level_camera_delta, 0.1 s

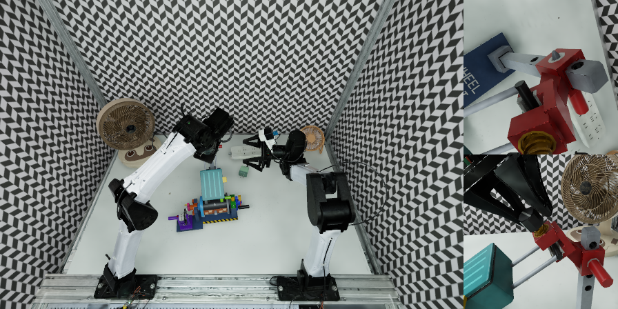R 48 616 523, -100 0 5, 5 0 100, 92. L -89 596 516, -7 83 55, 35 -50 79, 28. Camera 871, -1 77 64, 100 1 0

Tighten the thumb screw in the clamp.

R500500500500500500501 L500505501499500501489
